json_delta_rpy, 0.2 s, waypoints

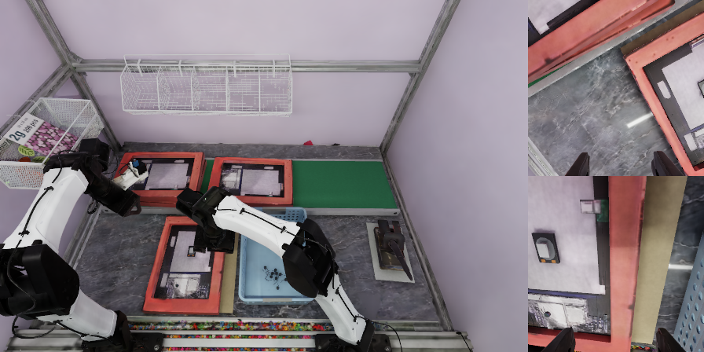R 233 76 107, -1 11 -99, 0 -99 -11, 56. L 329 323 185, 21 -13 -97, -50 -87 1, 47. Camera -108 -61 873, 63 0 -78, 0 -100 1

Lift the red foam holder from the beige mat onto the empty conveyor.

{"right": {"position": {"x": 5.3, "y": -6.8, "z": -3.0}, "rotation": {"roll": -1.6, "pitch": -0.4, "yaw": -0.4}, "grip": 0.61}, "left": {"position": {"x": 0.2, "y": -0.1, "z": 0.0}}}
